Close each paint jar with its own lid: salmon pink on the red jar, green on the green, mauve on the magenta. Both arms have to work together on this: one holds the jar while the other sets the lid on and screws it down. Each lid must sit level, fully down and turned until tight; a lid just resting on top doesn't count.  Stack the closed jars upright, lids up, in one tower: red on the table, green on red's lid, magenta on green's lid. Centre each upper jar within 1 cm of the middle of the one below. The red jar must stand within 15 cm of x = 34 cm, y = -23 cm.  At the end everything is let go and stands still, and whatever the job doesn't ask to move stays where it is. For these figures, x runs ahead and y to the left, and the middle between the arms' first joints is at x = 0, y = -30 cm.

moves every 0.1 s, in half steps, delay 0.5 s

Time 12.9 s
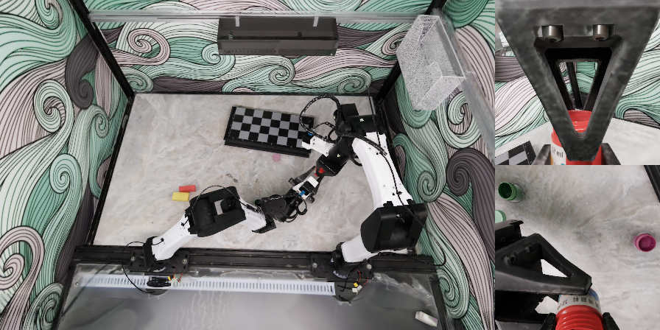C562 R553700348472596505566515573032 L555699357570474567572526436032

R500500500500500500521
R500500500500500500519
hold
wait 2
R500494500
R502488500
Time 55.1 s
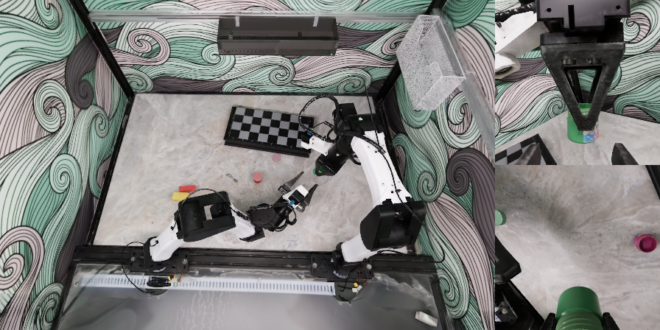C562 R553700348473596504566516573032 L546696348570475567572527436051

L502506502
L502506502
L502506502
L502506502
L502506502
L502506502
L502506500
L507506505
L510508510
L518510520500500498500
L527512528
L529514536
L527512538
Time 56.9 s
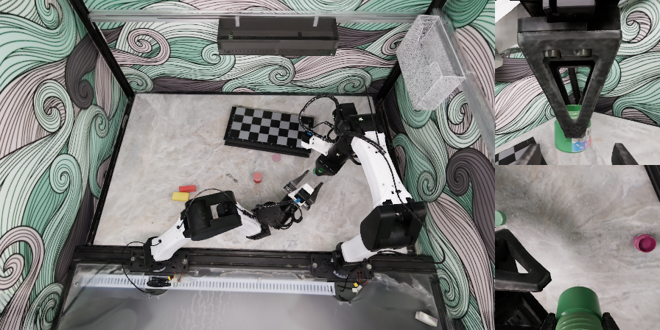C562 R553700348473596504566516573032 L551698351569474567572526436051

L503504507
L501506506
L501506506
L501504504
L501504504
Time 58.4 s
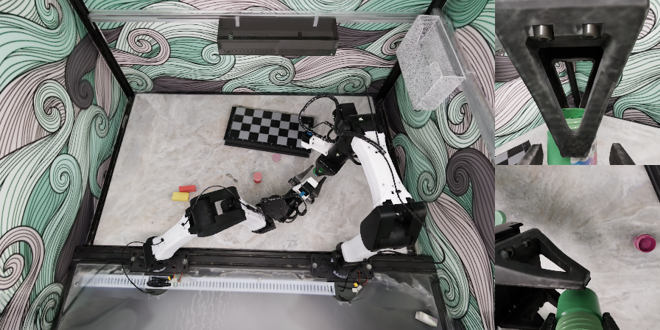C562 R553700348473596504566516573032 L555699356570474566571526435048

hold
hold
R498500500502500500521
R498500500500500500521
R500500498500500500519
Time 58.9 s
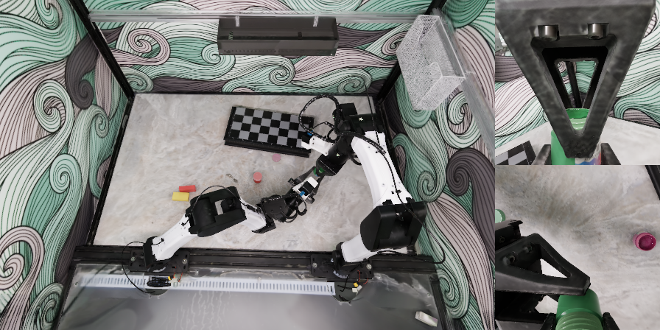C562 R553700348473596504567516573032 L555699356570474567572526435032

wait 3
R500494498
R502488498
R506478499 L494498509500498500490
R508470500 L490498520500496500490
R509474496 L477498544500490500490
R509480494 L464498568500484500490
R508494491494498499500 L443498601500478500490
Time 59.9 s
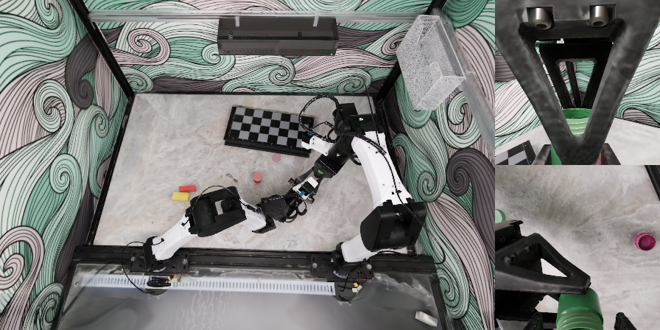C562 R553699348473596504567515573052 L555700356570474567572526435032

R505500493494498499500 L427498620500472500490
R505506495494498499500 L408498637500468500490
R505506497 L393498646500464500490
R493512493 L379498645500464500490
R480520486495498497500 L371498644500462500490
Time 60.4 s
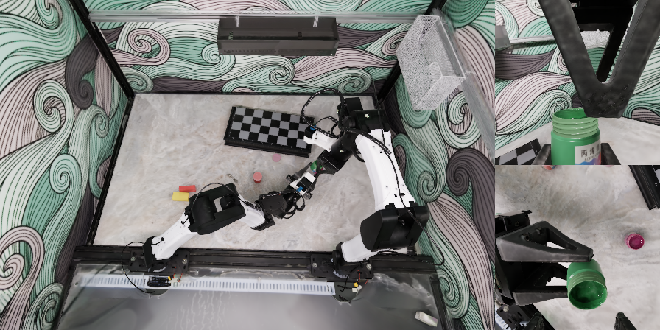C562 R554693349473596508567513573052 L552700363567474570575526439032

R451540468495496493500 L364498632500462500490
R426554451496496487500 L361498623500464500490
R400570437500498482500 L367498606500466500490
R388580439504504478500 L373498593500470500490
R383592442505508476500 L397498569500476500490
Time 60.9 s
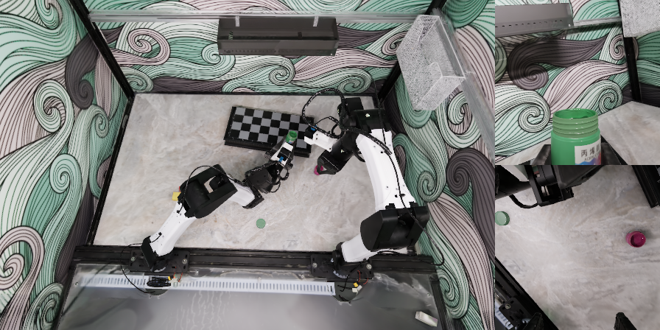C562 R554693348473596506567514573052 L530700392548474584587526458032

R380598448507512477500 L414498554500480500490
R382604456509516477500 L440498535500486500490
R382616458509518477500 L458498524502490500490
R398616468509518477500 L477498514
R413610475510516482500 L488498508
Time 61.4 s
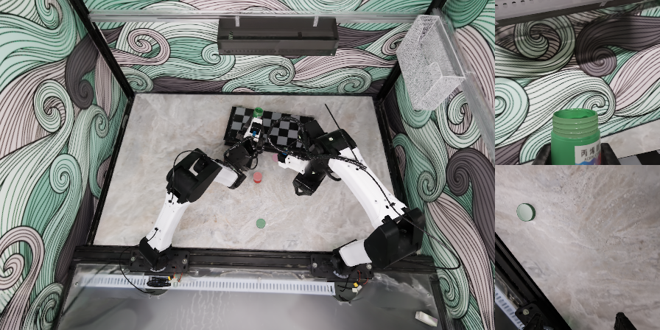C562 R535705333481598498560513579052 L501700417525474593595526481032

R446588493511514488500 L493494505
R471572502510512490500 L493492503
R490546510509510494500 L493492503
R500530510509508494500 L493492503
R503522507507504493500 L493492503
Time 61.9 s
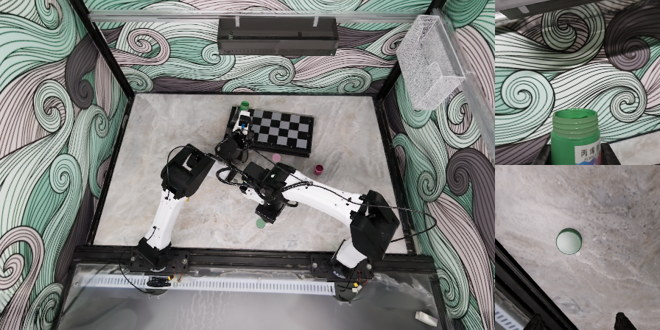C562 R513722320494600497559506581052 L491700423518474595596526489032

R507520504505502493500 L493492503
R508520502504500493500 L496494501
R510520502504500493500 L498494500
R508518502504500493500 L500494498
R506512501503500495500 L500496498
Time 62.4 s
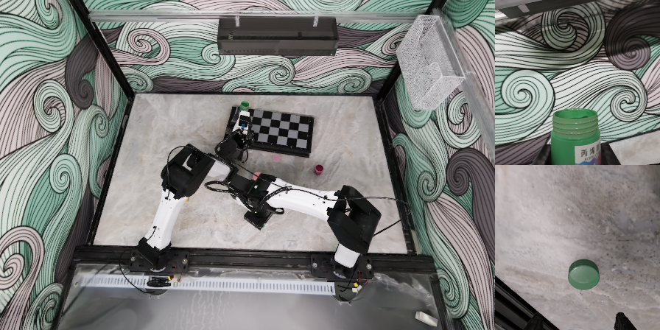C562 R505733318497600500564502577052 L491700423518474595596526489032

R502504502
R502500500
hold
hold
hold
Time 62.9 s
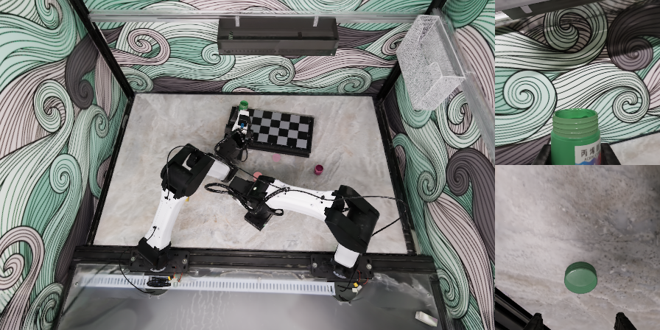C562 R505735318500600501564499577052 L490700423517474595596526490032

hold
R500508500
R500516500
R498536502
R498552502
R495554503
R493546505
R486528507501500504495
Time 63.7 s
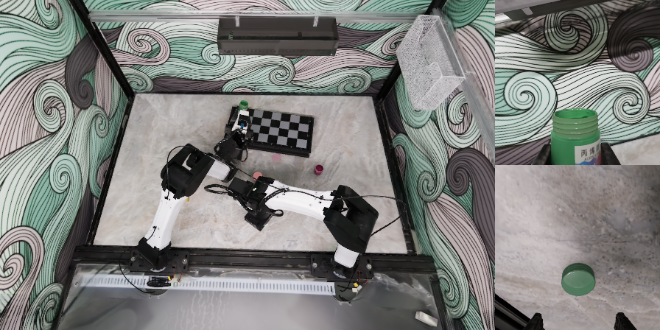C562 R506736319501600502564498577052 L490699423517473595596526490032

R486516507503500505495
R491508506
R495504503
R498504502
hold
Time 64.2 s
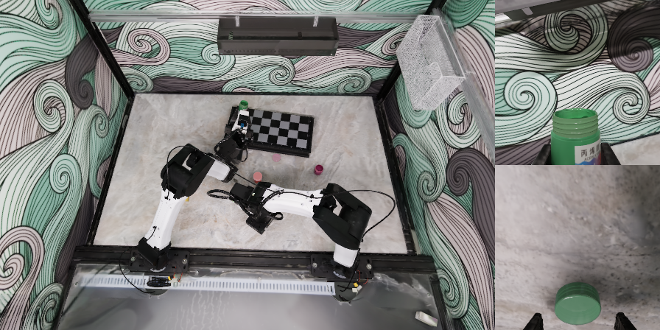C562 R507745318502600501564497577051 L490699423517473595596526490032

hold
hold
hold
hold
hold
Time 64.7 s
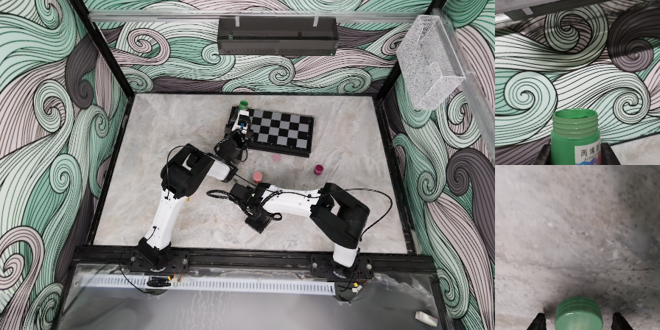C562 R506746319501600502564498577047 L490700423517473595596526490032

hold
hold
R500500498498500500460
R500500498498500500460
R500500500498500500468
R500498500500500500468
R498498500500500502468
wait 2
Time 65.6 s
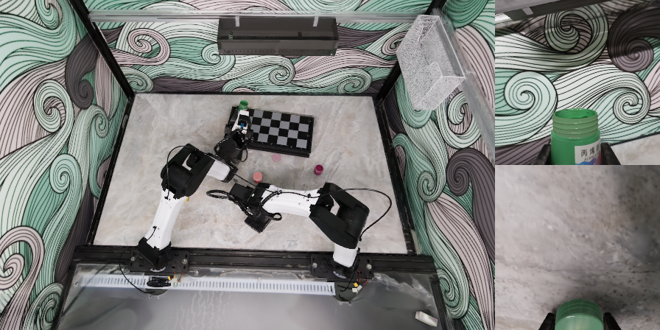C562 R506746319501600503564498577034 L490700423517473595596526490032

R500488498
R500478500
R502444500500498502490
R501410504
R522362521509474508490 L509500496498502500490
R546330534514448511490 L518500489498504500490
R589330546518426512490 L542500476500510500490
R615342556521412508490 L565500462500516500490
R635366559524402505490 L596500439500522500490
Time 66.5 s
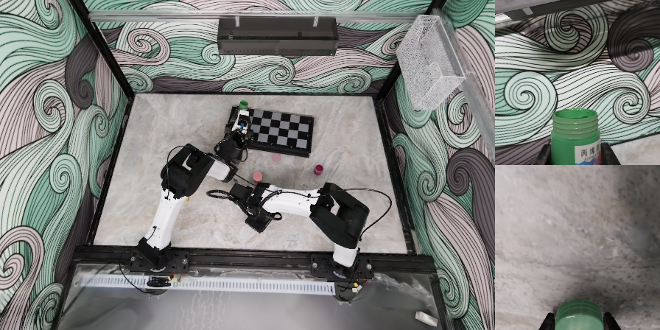C562 R506745319502600502564497577034 L490700423517473595596526490032

R637378560524394503490 L613500425500526500490
R637388562526388505490 L629500403500532500490
R631392559525384507490 L636500390500536500490
R617406550521388508490 L637500376498536500490
R602414541520390510490 L632500367500538500490
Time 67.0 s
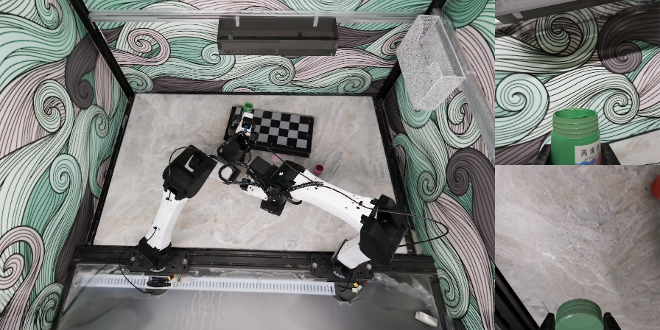C562 R518716328490599511539494592034 L496699420521473594596526486032

R569436524515406509490 L624500359500538500490
R539460508508422510490 L616500356500536500490
R506478491502444509490 L598500365500534500490
R493482486502464509490 L585500372498530500490
R489484485502480509490 L561500396498524500490
